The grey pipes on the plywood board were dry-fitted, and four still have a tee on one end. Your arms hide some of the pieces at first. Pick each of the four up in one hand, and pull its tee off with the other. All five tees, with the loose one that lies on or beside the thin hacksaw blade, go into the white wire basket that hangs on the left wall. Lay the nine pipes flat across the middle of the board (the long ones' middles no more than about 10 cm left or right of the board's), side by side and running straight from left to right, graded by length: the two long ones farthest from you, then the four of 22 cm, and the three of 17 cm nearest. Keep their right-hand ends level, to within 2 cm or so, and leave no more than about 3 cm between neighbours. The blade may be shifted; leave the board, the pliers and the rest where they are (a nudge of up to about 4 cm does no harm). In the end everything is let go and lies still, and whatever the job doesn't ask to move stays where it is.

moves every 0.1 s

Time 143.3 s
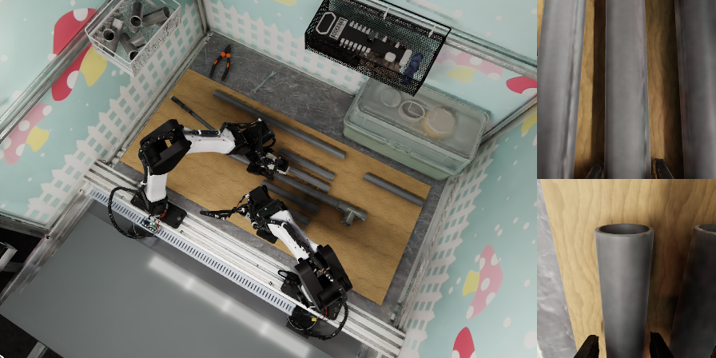C571 R508796308499600500549500587036 L510798358552581472455499411026

R502508498 L498505500500499501475
R502508497 L498505500500499501475
R502507497 L498505500
R503506497 L498505500
R502489500501501500500 L499505500
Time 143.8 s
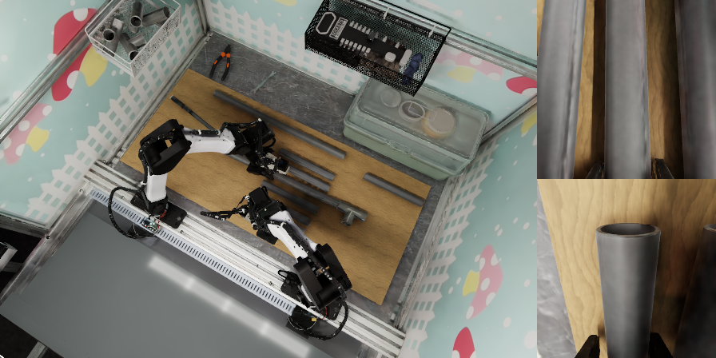C571 R508798308500600500549500587036 L510798358552581472455499411026

R501472502 L499505500
R500470502 L499505500
R500460502504502502500 L500487500500499499490
R503457497503502501500 L501470501
R506454491504503502525 L500456501501499498490
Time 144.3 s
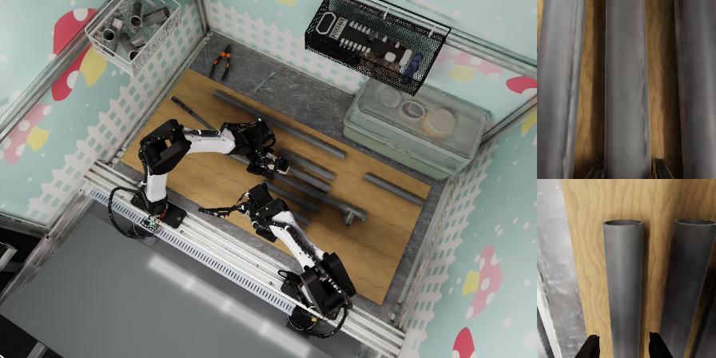C571 R508789308498600502550499587036 L509798358552581472455499411026

R507452488506504504525 L499443502
R510456481510506506513 L498434503502500496490
R512459477513507508500 L499428503503501493490
R514465475515508510500 L494430506504503488490
R518473474515509510500 L487434508505505484490
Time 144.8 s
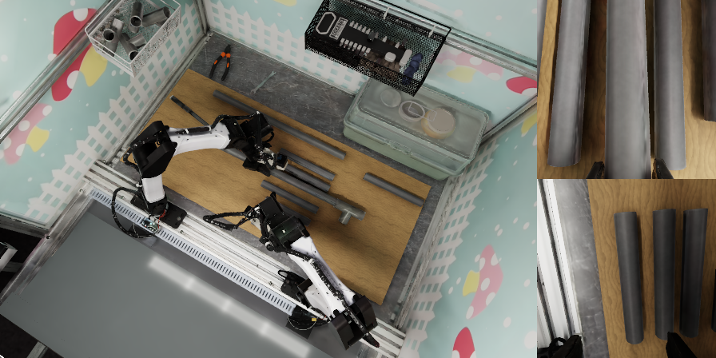C571 R511771301486597520556491582060 L506785358549583474455498411027

R523478477516508511500 L478445513506507479490
R525478481517507511500 L471456514507508476490
R530477489517505512500 L468464512507510474490
R533477494516503511500 L473464510508513472490
R531476500515499513500 L478459510509515469490
